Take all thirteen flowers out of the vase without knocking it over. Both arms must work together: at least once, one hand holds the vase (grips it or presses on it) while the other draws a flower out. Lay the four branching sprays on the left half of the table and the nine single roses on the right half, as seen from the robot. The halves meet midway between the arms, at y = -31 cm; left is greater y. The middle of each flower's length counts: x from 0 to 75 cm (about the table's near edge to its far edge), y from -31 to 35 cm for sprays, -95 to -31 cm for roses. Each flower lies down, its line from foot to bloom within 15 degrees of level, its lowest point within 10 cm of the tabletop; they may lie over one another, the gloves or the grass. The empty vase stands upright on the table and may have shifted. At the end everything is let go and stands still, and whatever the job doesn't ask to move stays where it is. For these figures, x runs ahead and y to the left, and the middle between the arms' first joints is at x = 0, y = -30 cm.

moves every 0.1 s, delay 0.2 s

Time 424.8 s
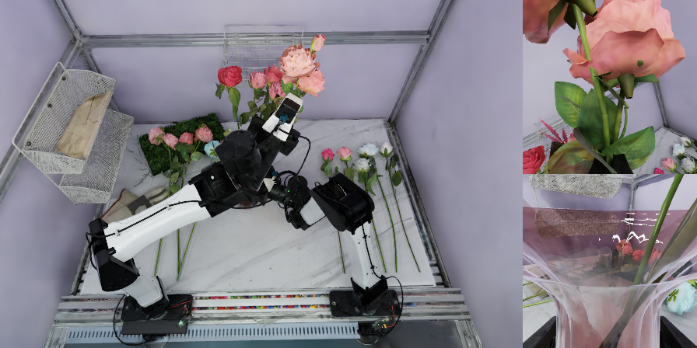C555 R484713395409495541541502591078 L516614379548483586585535460004

hold
L496500499495500498497
L492501499489500497497
L481511499484499494497
L472523500481499492497
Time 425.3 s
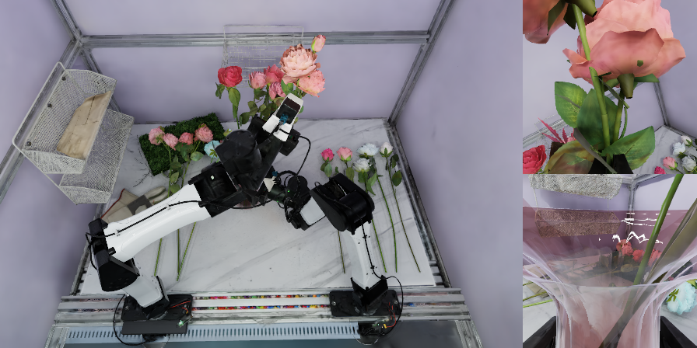C555 R484713395409495541541502591078 L515614379548485587585534459004

L470530500482499493497
L465532500483498493497
L462531502484498491497
L460535503484498491497
L471526501487499493497
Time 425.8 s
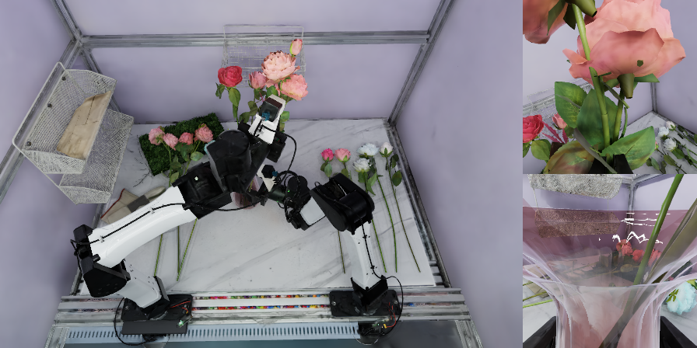C555 R484713395409495541541502591078 L506623379545499589587520456004

L474525500487500493497
L474528500487501493497
L468537501485500493497
L474528500488500494497
L477526499488501493497
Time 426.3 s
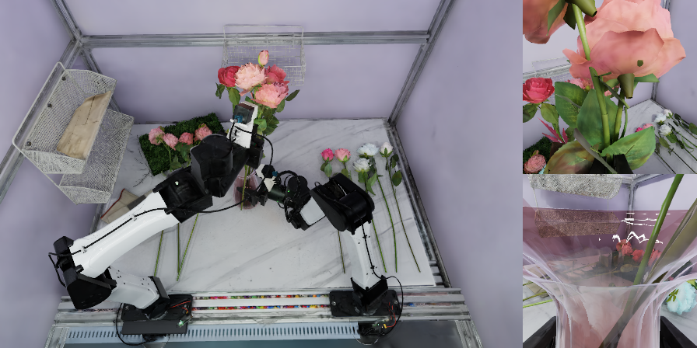C555 R484713395409495541541502591078 L494634381542510590590507457004

L475528500487501494497
L469537501484500494497
L477528499487501495497
L479528498487501495497
L478531499486502496497
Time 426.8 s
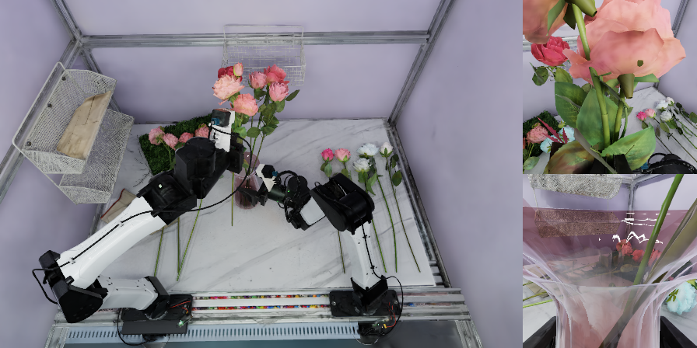C555 R484713395409495541541502591078 L483644382540521589591496460004

L471539501483501496497
L478530499486501497497
L480530497486502496497
L480532498485503496497
L472539500483501497497
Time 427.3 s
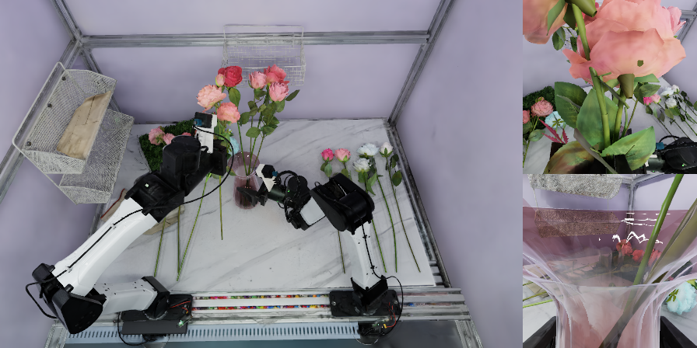C555 R484713395409495541541502591078 L475654384540534585592487462004

L480530498486502497497
L484531496486503498497
L482532497485504498497
L475539500482503498497
L483534499485503499497
